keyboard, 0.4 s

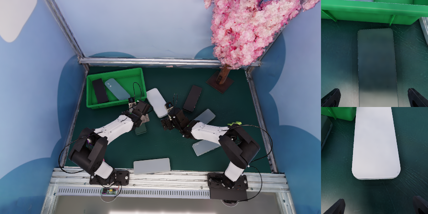R 52 932 420, -34 71 62, 88 0 48, 92. L -145 922 419, -17 84 51, 96 1 29, 91. Camera 989, 0 89 46, 100 0 0

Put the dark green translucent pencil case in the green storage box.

L> d3 f12 s1
